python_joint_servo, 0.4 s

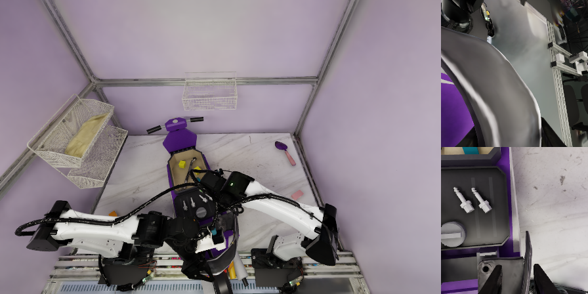R joints 61 77 75 -76 17 41, 158 -99 195, 34 3 -94, 32 -95 8, 33. L joints -87 72 51 -21 28 -24, -64 -52 188, -44 -68 -58, -80 1 60, 49. Camera -142 -89 869, 65 2 -76, 2 -100 -1
right.servo_j([1.068, 1.348, 1.306, -1.320, 0.290, 0.717])
right.gripper.move(0.033)
left.servo_j([-1.512, 1.258, 0.882, -0.368, 0.491, -0.417])
left.gripper.move(0.049)

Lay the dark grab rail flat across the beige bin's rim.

right.servo_j([1.179, 1.441, 1.300, -1.543, 0.276, 1.054])
left.servo_j([-1.511, 1.255, 0.898, -0.378, 0.467, -0.431])
left.gripper.move(0.032)
